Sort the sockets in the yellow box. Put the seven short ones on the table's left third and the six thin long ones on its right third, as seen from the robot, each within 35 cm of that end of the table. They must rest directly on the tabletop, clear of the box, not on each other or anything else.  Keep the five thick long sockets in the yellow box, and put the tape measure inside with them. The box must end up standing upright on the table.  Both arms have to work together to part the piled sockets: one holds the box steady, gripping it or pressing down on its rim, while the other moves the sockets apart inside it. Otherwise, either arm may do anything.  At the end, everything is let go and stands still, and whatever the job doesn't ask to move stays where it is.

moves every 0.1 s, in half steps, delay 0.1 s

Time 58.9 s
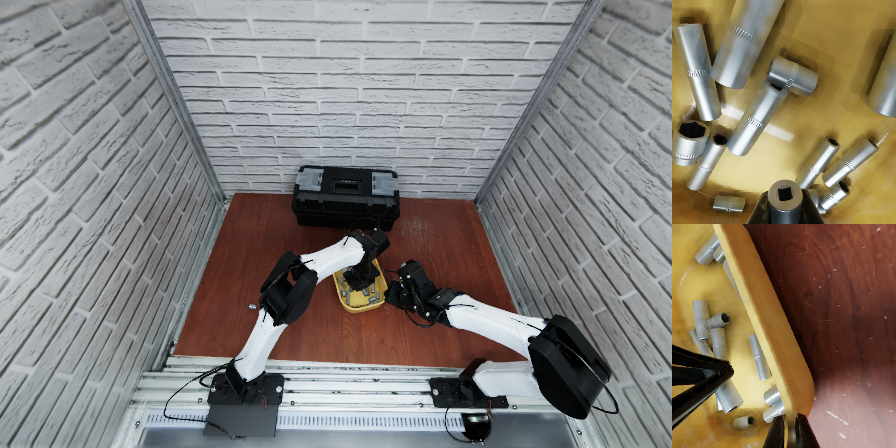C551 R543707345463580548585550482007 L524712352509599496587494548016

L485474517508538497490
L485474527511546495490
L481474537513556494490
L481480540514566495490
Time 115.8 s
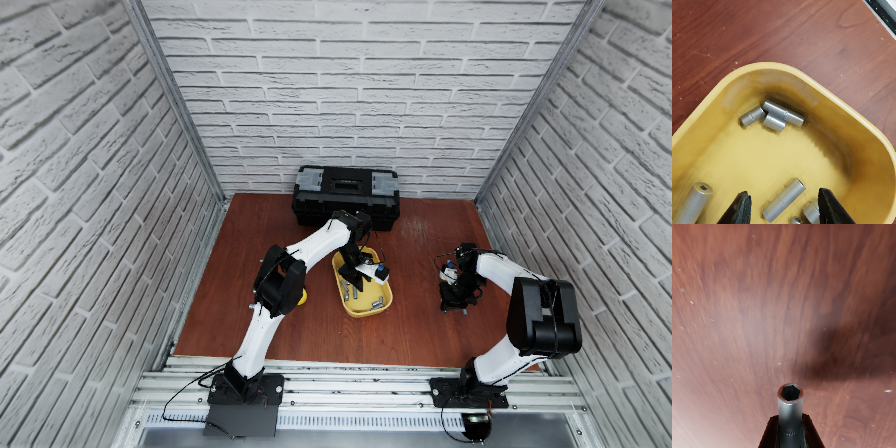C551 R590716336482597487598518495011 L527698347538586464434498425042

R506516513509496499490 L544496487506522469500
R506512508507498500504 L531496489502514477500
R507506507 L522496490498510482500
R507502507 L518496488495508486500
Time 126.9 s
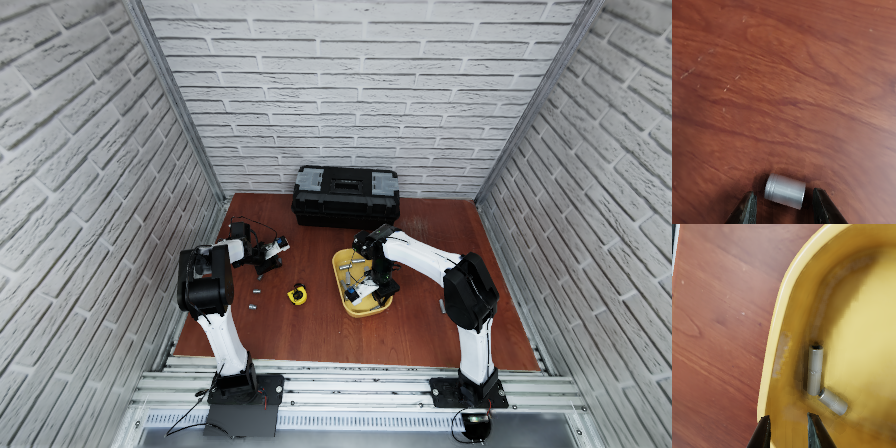C551 R536707337505595470458529586022 L448719383548581534544512411036

R494570523
R496554519
R498542518
R500538514
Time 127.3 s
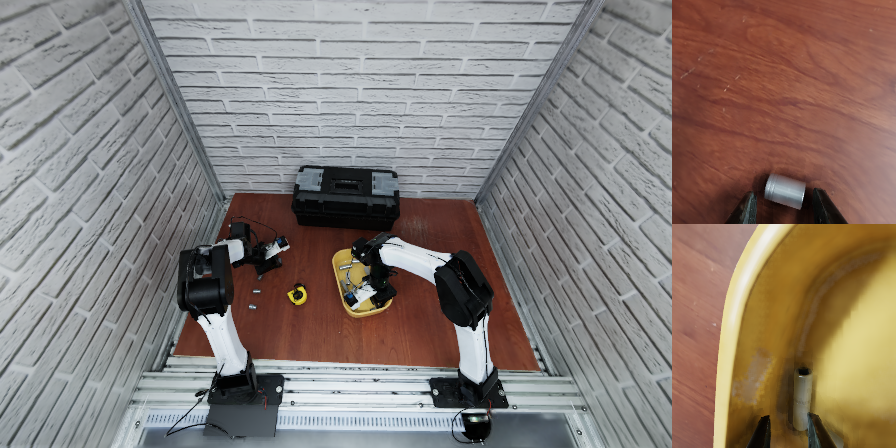C551 R535713338504596472457527586022 L448719383548581534544512411036

R503538512
R506538508
R506534508
R506530508
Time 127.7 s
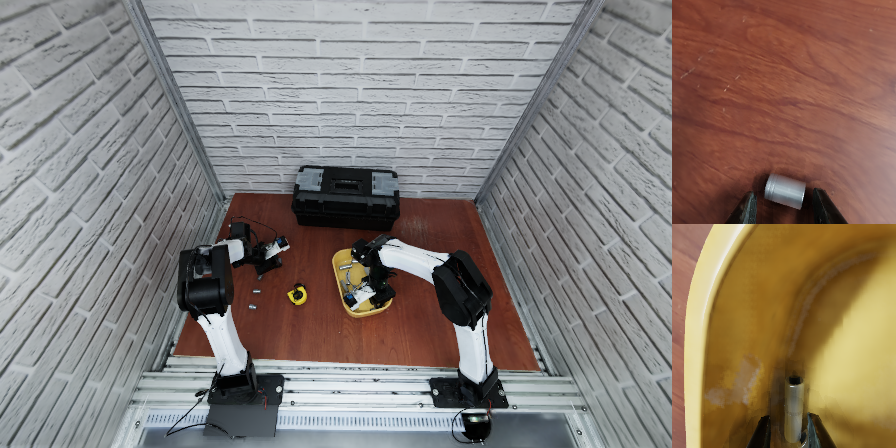C551 R535716338503596473457526586022 L448719383548581534544512411036

R506528508
R506526508
R507524507
R507522507
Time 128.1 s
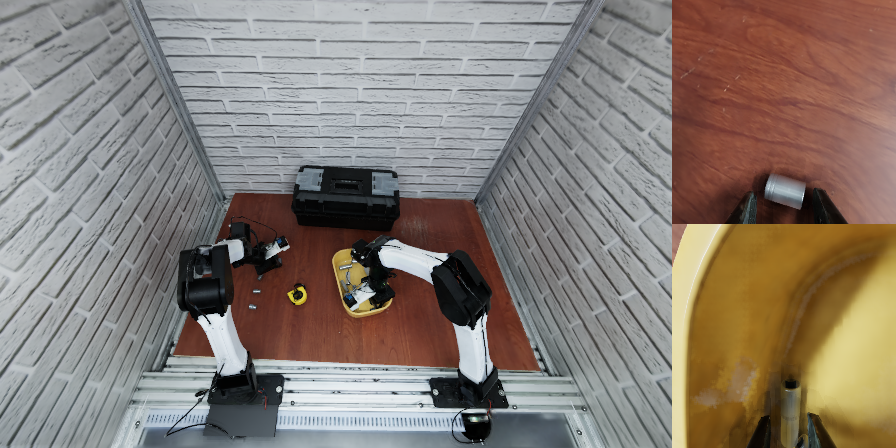C551 R535716339503596473457526586022 L448719383548581534544512411036

R506522506
R506518506
R504510507
R503504505
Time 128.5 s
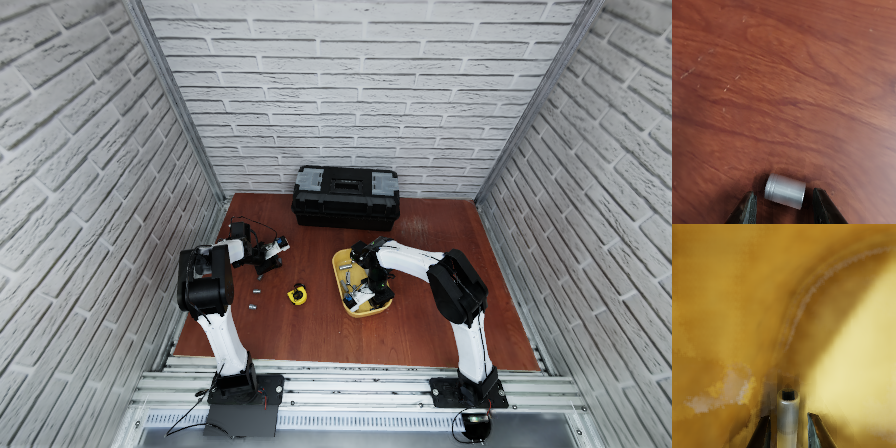C551 R535719339504596472456527585022 L448719383548581534544512411036

R502500503
R502500503
R502500503
R502500503
R502500503
R502500503
hold
R501500502500502500486
R501500502500502500486
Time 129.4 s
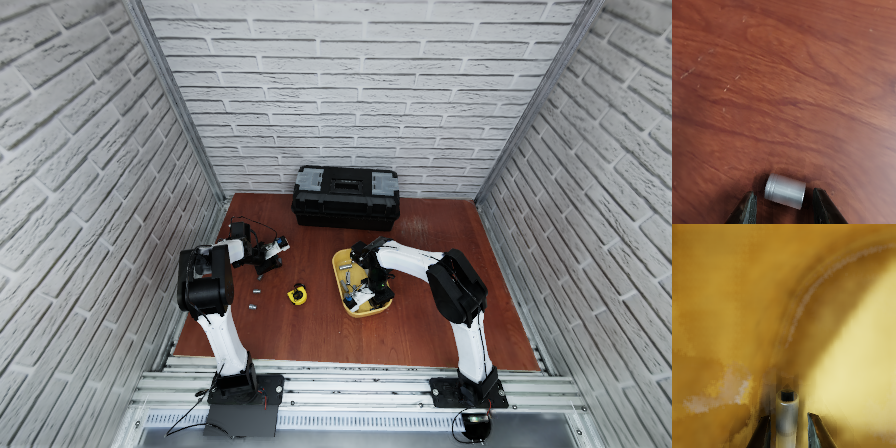C551 R535719339505596472456527585018 L448719383548581534544512411036

R500500500500500500493
hold
hold
hold
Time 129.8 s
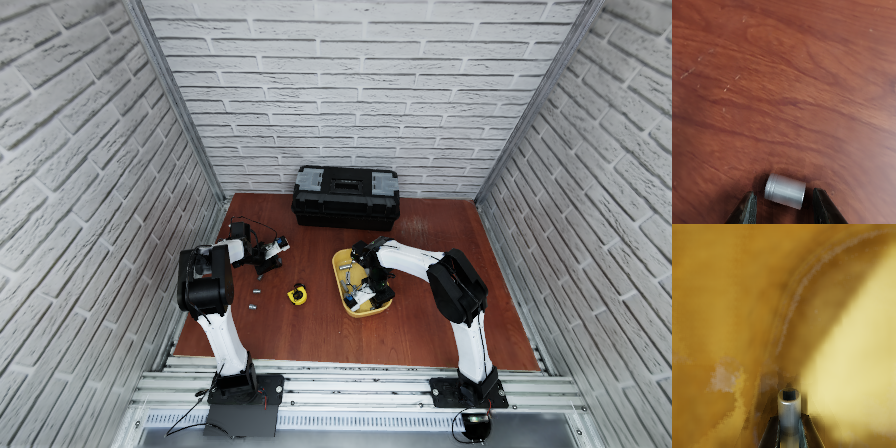C551 R536719339505596473456527586011 L448719383548581534544512411036

R498500497498500501504
hold
hold
hold
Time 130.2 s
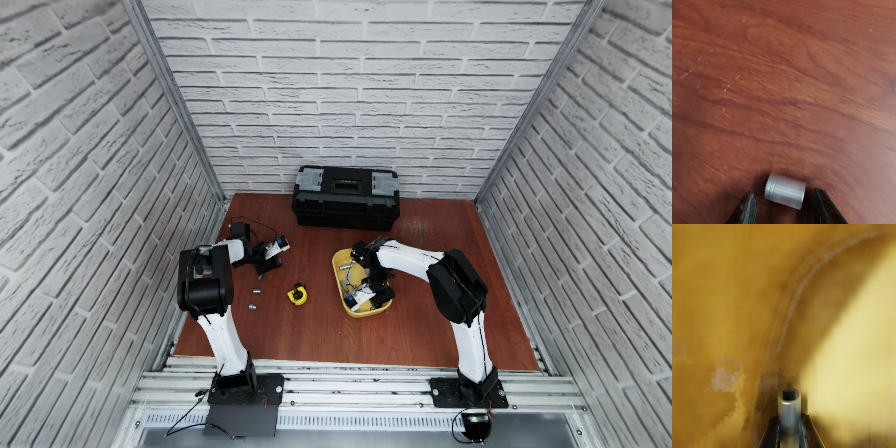C551 R536719339505596473456527586011 L448719383548581534544512411036

hold
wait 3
R497484499 L500480500
R497470502 L500460500
R496436505 L500420500
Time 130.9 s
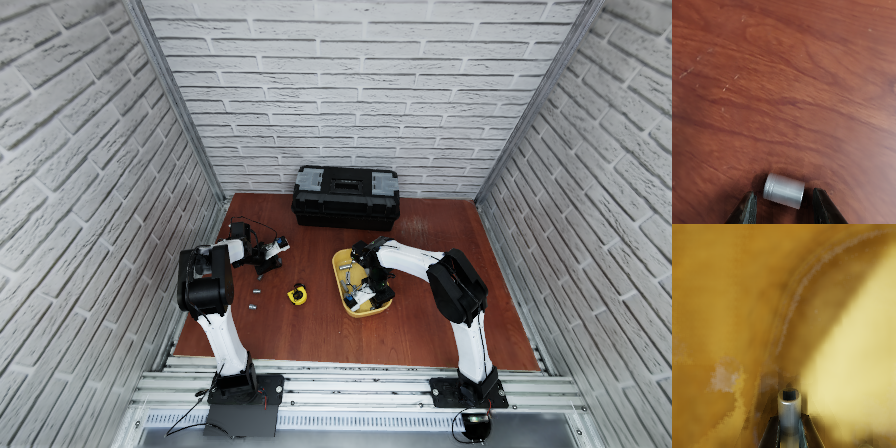C551 R536719339505596472456527586011 L448719382548581533544511411036

R496404508 L499382503
R501378504 L500366500
R507364496 L502374496
R514366485 L520422479497502499510
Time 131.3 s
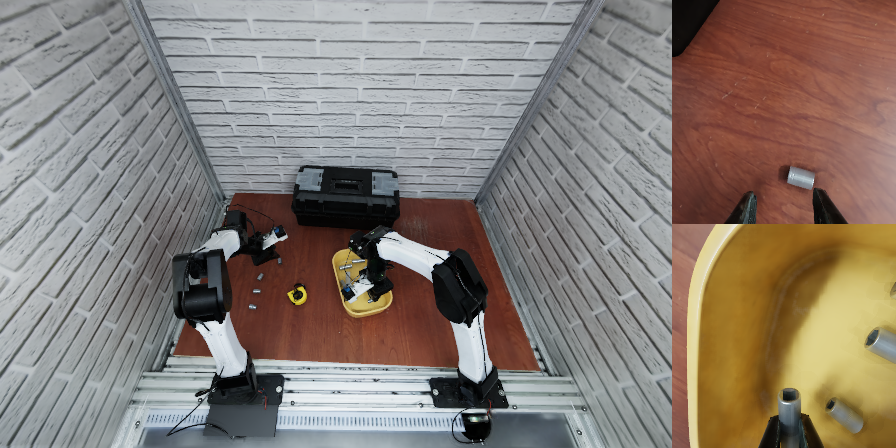C551 R533708343504596474455525586011 L448704385548580536544514411036

R518372480 L538464467493504500510
R540400480498512497500 L570488453489510502506
R558426485501524497500 L597492447493514504500
R599448500504552495500 L624492438494518506500
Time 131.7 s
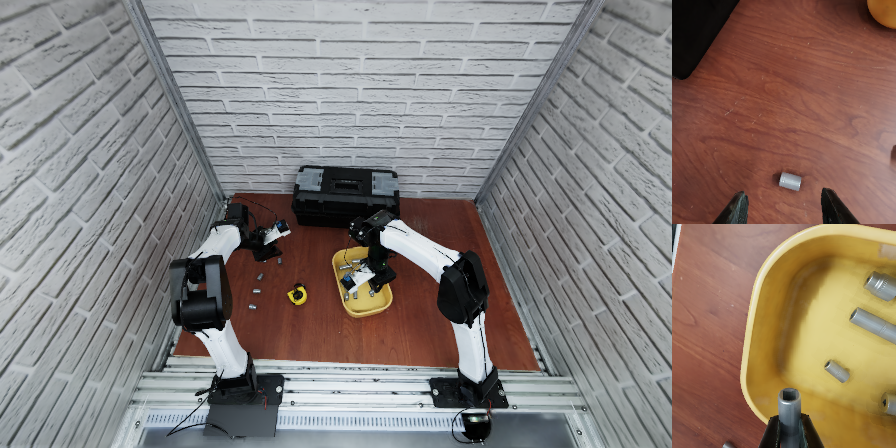C551 R534695343504596473457526586011 L454698382549581532541511409046

R628464517508576497500 L637492434497518509500
R653472537509598499500 L649490435500518510500
R659476557516612502500 L657492435500518510500
R659484567514618503500 L662494436500516510500
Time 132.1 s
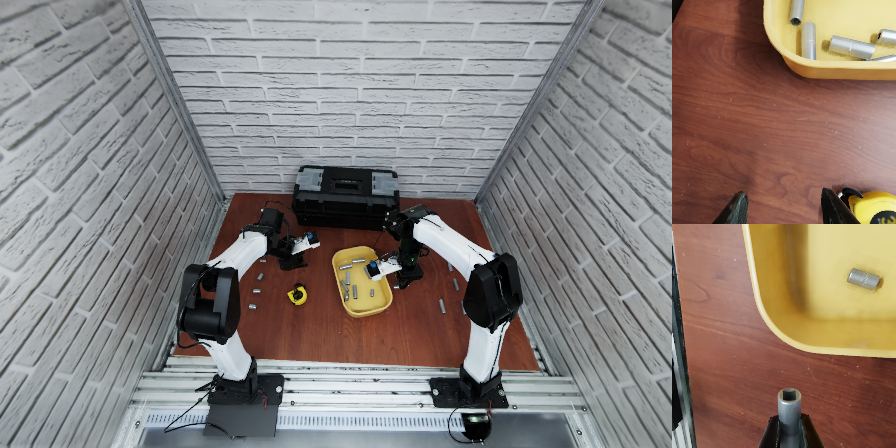C551 R556692346497596472493527596011 L479698370551583521525508404046

R657492568511618505500 L665494437500516507500
R638516561506608506500 L663492441502514506500
R622538555503598508500 L664490449501514504500
R581566542502572506500 L654496461502512503500
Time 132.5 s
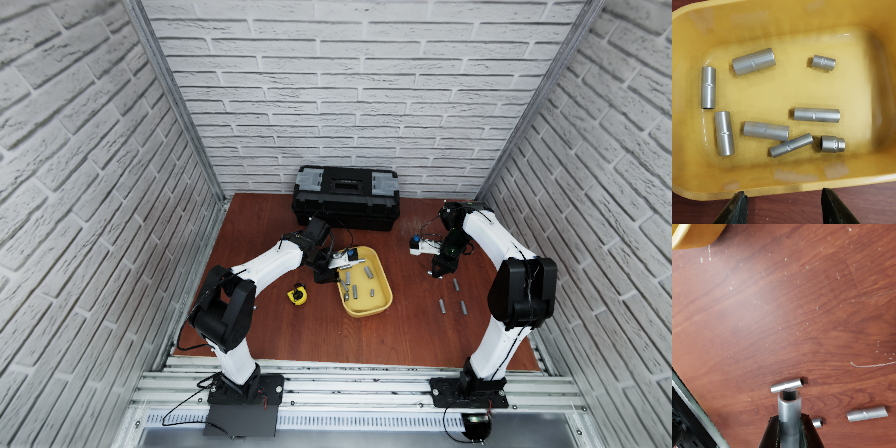C551 R583693355482597482550525583011 L508697356551586510509507401046

R552588535500550507500 L646502462501512504500
R520596525503528505500 L622504466501508504500
R504592524507516503500 L608502470501508504500
R500568524511508502500 L575504478
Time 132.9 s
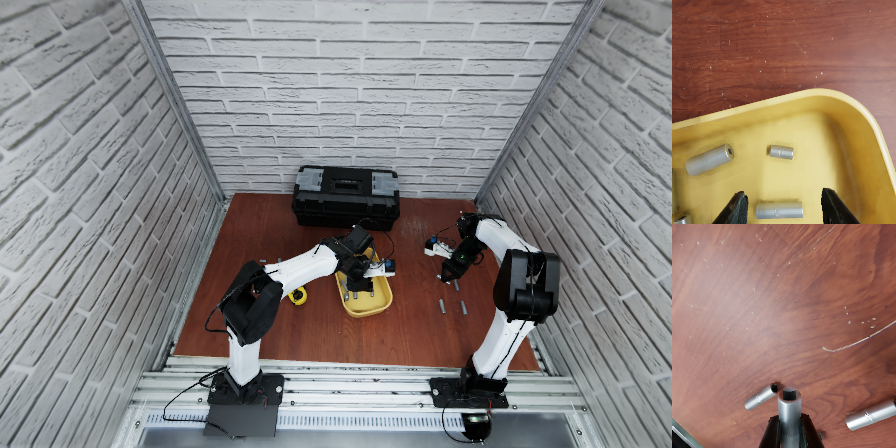C551 R592707357476595483568530567011 L532697348551586504497506400046

R501550526512506499500 L551506487501502504500
R501534523510506500500 L523508494
R501528519508506502500 L509506503
R502524513506504501500 L502504503
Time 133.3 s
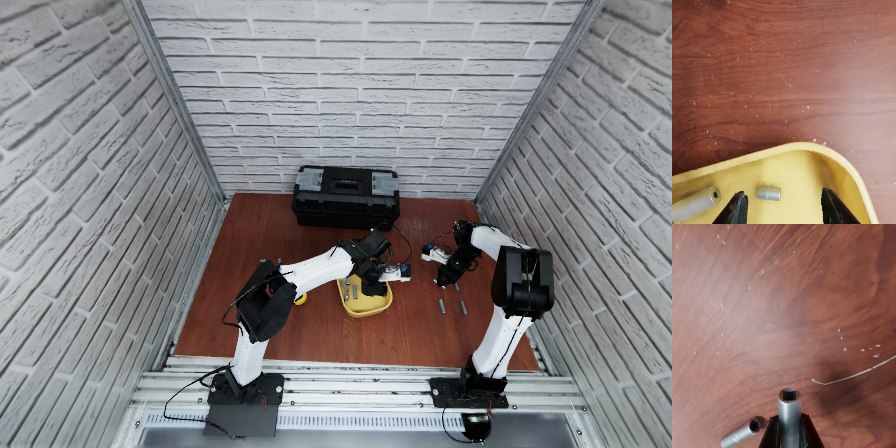C551 R592716358475596485569528566011 L540698345551586502495505400046

R502522511506504501500 L503502505
R501516509504504499500 L503502505
R503512508 L503502505
R503506508 L504502502
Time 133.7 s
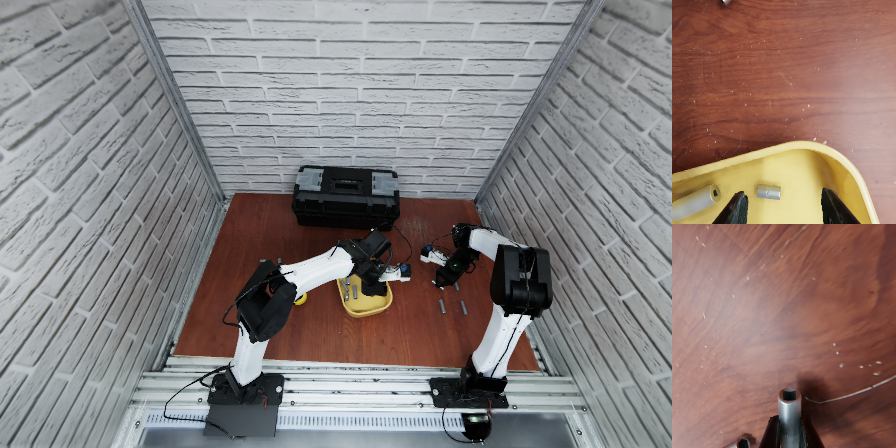C551 R592719359475596486569528567011 L540698345550587502495505400046

R502504506 L504502502
R501502504
hold
hold
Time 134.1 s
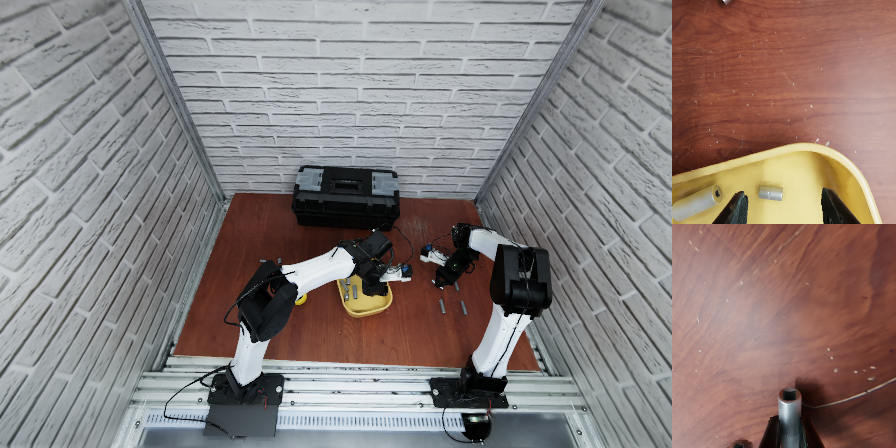C551 R592720360475596487569527567011 L541698346549587503496506400046

hold
hold
hold
hold
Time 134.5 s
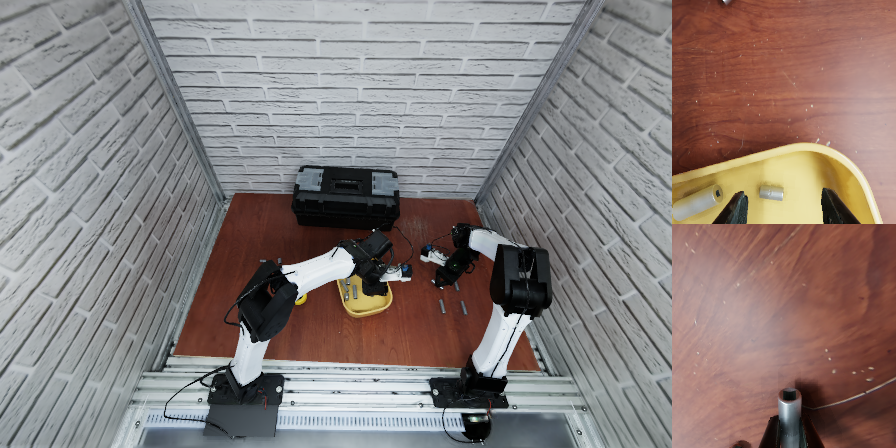C551 R592720360475596488570527566011 L541698346549587503496506400046

hold
R500500500501500502514 L492500506499504506492
R500500500500500500514 L483500514496506512492
R502498499500500500510 L467520522494512523500
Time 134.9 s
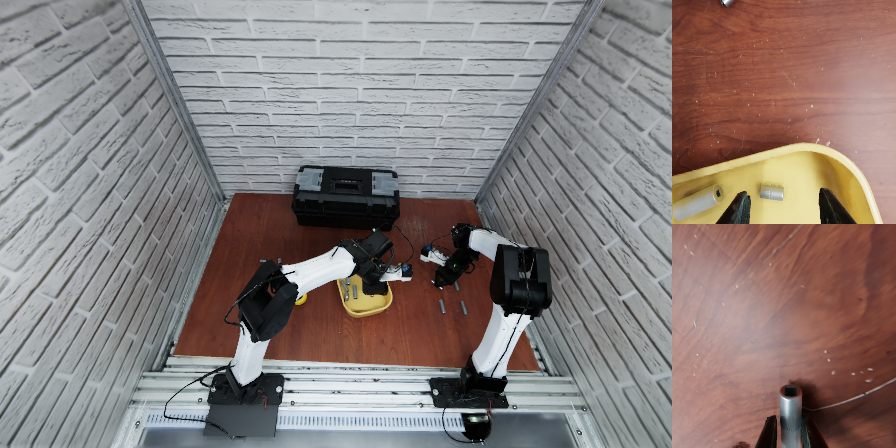C551 R592720360475596488571527566019 L541698346549587503495506400041

L452542525491516533500
L446578520488514532500
L449602510490512528500
L459598496492510520500
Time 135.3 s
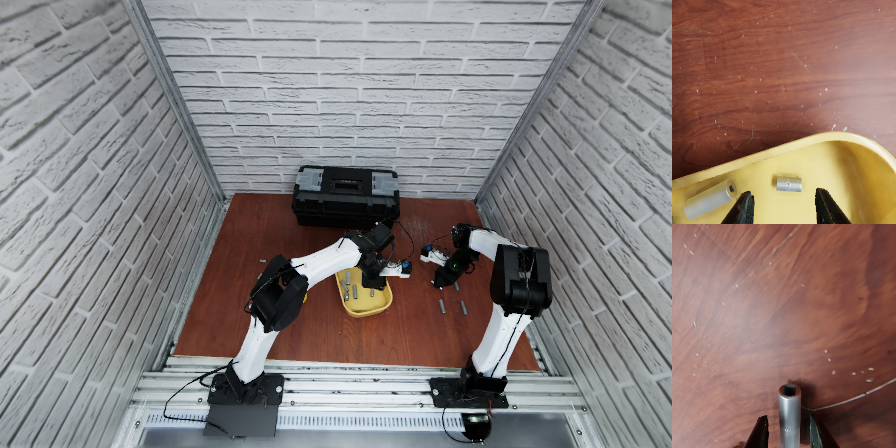C551 R592720360475596488571527565024 L539703351539592498490502401038

L473586492495508511500
L482562498499504506500
L488546503
L490534507
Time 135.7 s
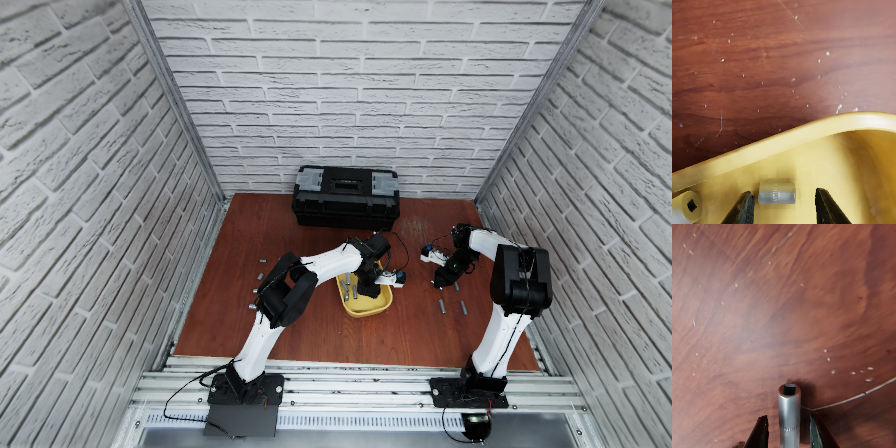C551 R592720360475596488571527565024 L535714349533594494487498401038

L488530503
L486532500
L484532498
L484530498
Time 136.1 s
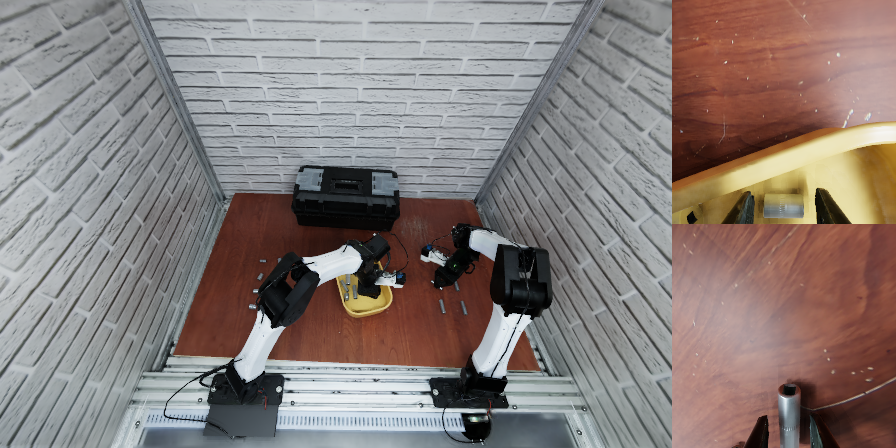C551 R592720360475596488571527565024 L536716350534594495487500401038

L483528497
L483524497
L482522498
L482520498
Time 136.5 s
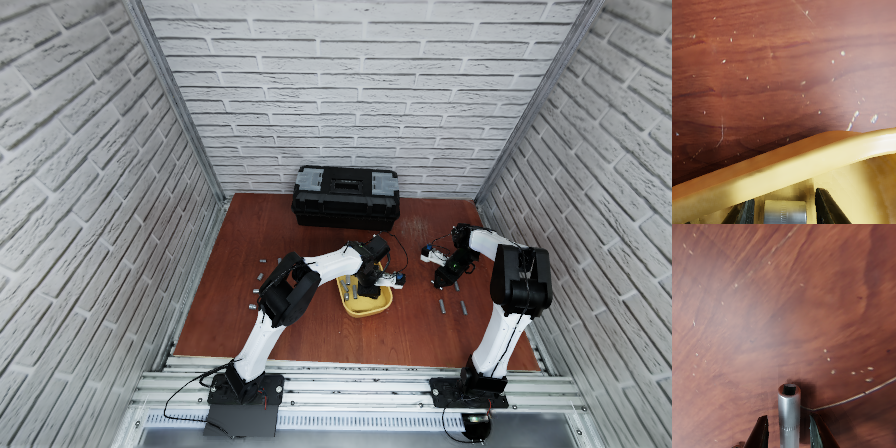C551 R592720360475596488571527565024 L536718350535594496487500401038

L481520496
L481520496
L483516497
L490510500
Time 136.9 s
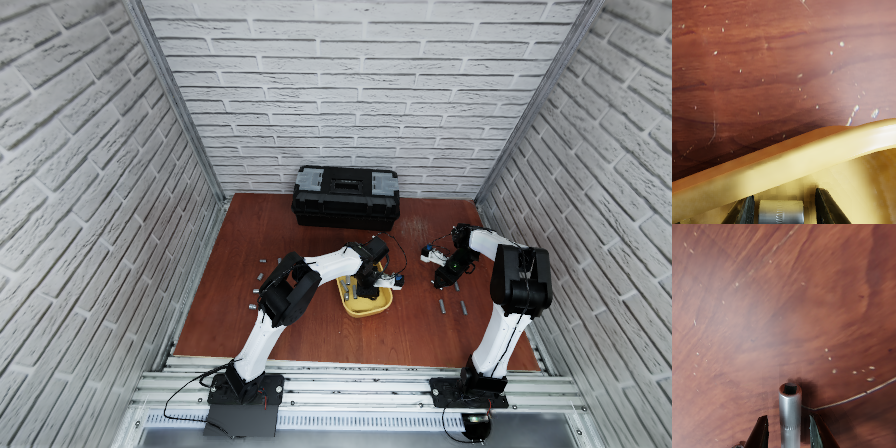C551 R592720360475596488571527565024 L535719350534594495486499401038

L496504501
L497502499
hold
hold
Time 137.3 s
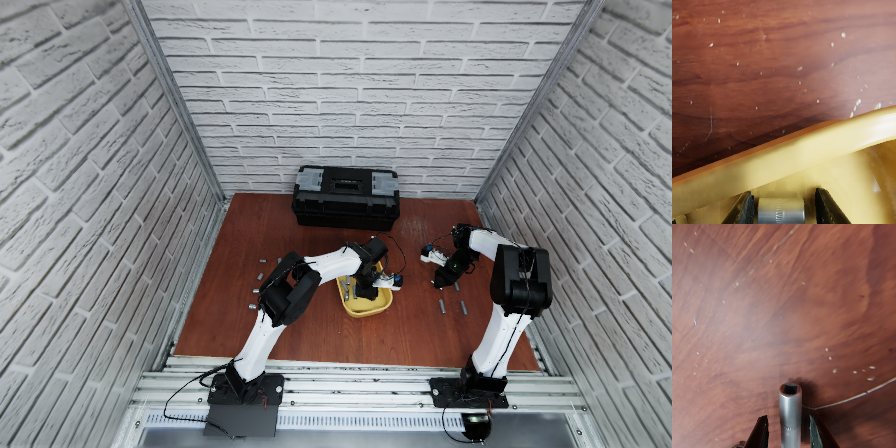C551 R592720359475596488571527565024 L535720350533594495486499401038

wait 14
L497502499500500500478
L497502499500500500478
L499502496498502501488
L501502494498502501493
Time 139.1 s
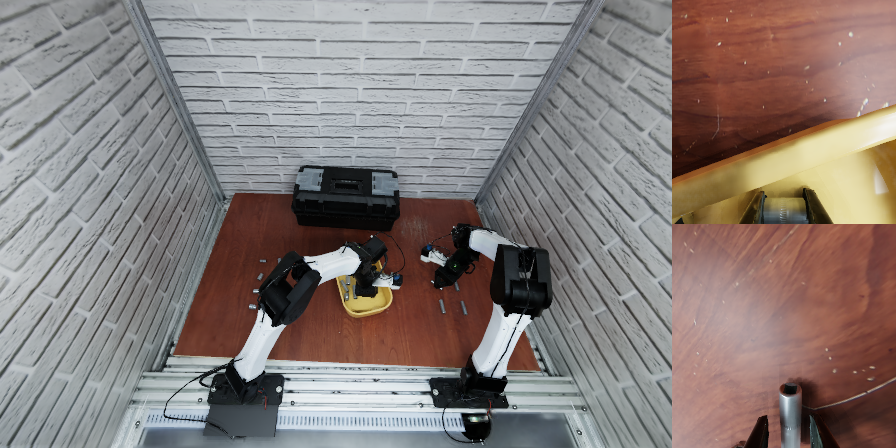C551 R592720359475596488571527565024 L534720351534594495486500401024

L499500496498502501493
L499500496498502501493
L499500496
L499500496
L499500496
L499500496
L499500496
L499500496
L499500496
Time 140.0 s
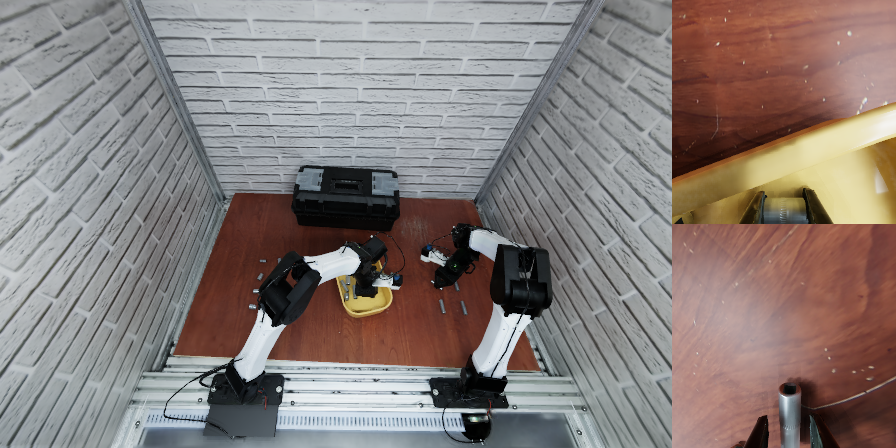C551 R592720360475596488571527565024 L534720351534594495486500401024

hold
hold
hold
R500482500 L502482499
R500464500 L502466499
